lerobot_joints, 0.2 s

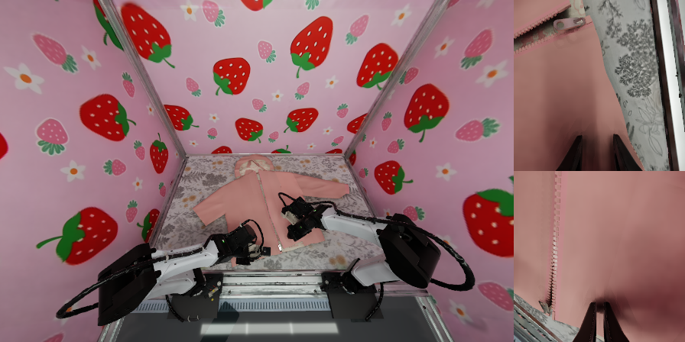R joints 39 89 44 -34 -18 11, 181 -95 31, -6 35 -94, 48 -81 -33, 9. L joints -57 72 23 -14 10 37, 112 77 27, 10 -48 -87, -98 8 -16, 30. Camera -52 63 799, 64 0 -77, -1 -100 0
{"right_j1.pos": 39.3, "right_j2.pos": 89.4, "right_j3.pos": 43.6, "right_j4.pos": -33.9, "right_j5.pos": -17.5, "right_j6.pos": 10.7, "right_grip.pos": 10, "left_j1.pos": -57.4, "left_j2.pos": 71.7, "left_j3.pos": 23.4, "left_j4.pos": -13.9, "left_j5.pos": 9.9, "left_j6.pos": 37.4, "left_grip.pos": 31}

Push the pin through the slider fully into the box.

{"right_j1.pos": 39.1, "right_j2.pos": 89.8, "right_j3.pos": 44.8, "right_j4.pos": -33.9, "right_j5.pos": -18.0, "right_j6.pos": 9.4, "right_grip.pos": 7, "left_j1.pos": -57.4, "left_j2.pos": 71.7, "left_j3.pos": 23.4, "left_j4.pos": -13.9, "left_j5.pos": 9.9, "left_j6.pos": 37.4, "left_grip.pos": 31}
